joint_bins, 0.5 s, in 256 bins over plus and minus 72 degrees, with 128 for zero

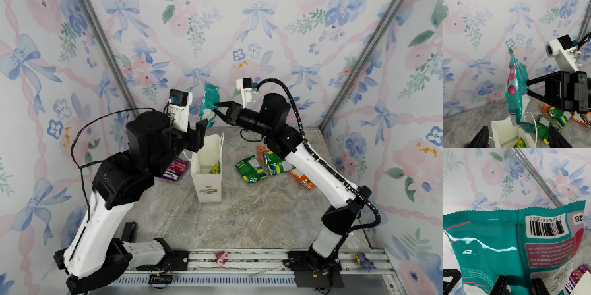R joints 41 103 115 -8 -23 44, 360 94 497, 43 90 7, 68 -27 -68, 24. L joints -43 71 115 -55 -21 -4, 265 148 531, 92 -35 -19, -36 -93 -1, 62. Camera -116 78 887, 62 -1 -78, 0 -100 1

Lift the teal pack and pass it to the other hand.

128 128 128 128 128 128 60 127 128 128 128 128 128 172
